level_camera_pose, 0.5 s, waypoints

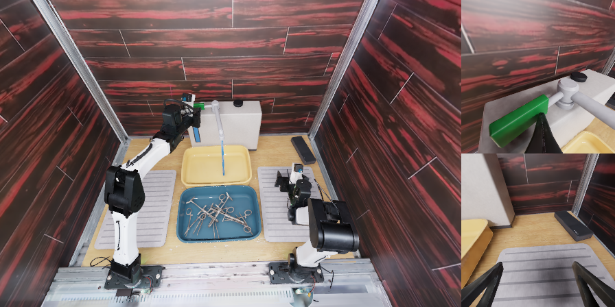R 268 780 517, 2 25 97, 100 7 -4, 95. L -146 577 735, 45 11 89, 89 -1 -45, 0. Camera 894, 0 77 63, 100 0 0
R567695379502525597600507496095 L464644434545511589589499455000

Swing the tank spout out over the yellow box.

L457642436539508592592500461000
